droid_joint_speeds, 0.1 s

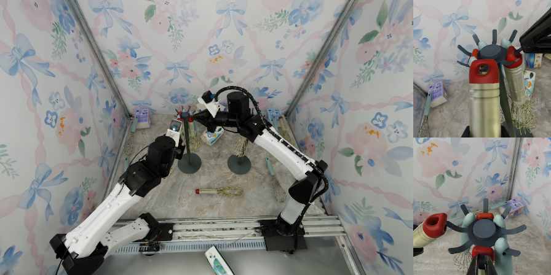R joints 40 102 108 -24 -28 -6, 353 89 406, 35 90 -27, 93 -38 -4, 6. L joints -41 54 67 -32 -32 4, 283 172 376, 94 -14 -30, -22 -95 -24, 26. Camera -130 79 913, 60 -5 -80, -4 -100 3

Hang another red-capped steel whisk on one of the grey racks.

[0.00, 0.00, 0.00, -0.01, 0.02, 0.00, 1.00, 0.02, 0.04, 0.01, 0.01, 0.01, -0.03, 1.00]
